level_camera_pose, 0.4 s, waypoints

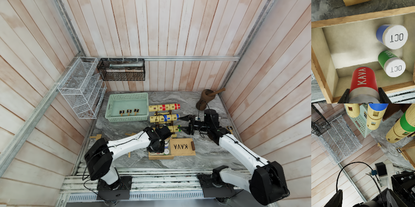R 145 673 397, -90 30 32, 6 81 -58, 57. L 11 809 285, 13 99 9, 99 -12 -12, 34. Camera 904, 0 77 63, 100 0 0
R536668349410530532506581442057 L503702321513599509599488488034

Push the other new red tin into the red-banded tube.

R536668349409529531506581442057 L498687321534592519593470479023
